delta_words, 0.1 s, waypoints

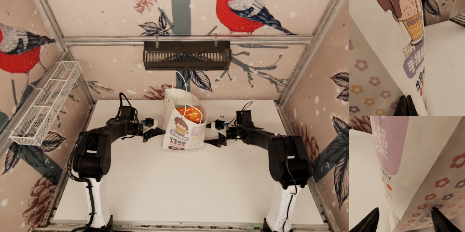R 134 790 543, -95 28 17, 9 -25 96, 72. L -73 780 551, 97 25 3, -3 25 -97, 3. Camera 909, -2 77 64, 100 2 0

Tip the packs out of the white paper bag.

R right 14 down 6 away 3 tipaway 1 ccw 4 tipleft 2 close 1 L left 18 down 6 away 1 cw 1 open 1
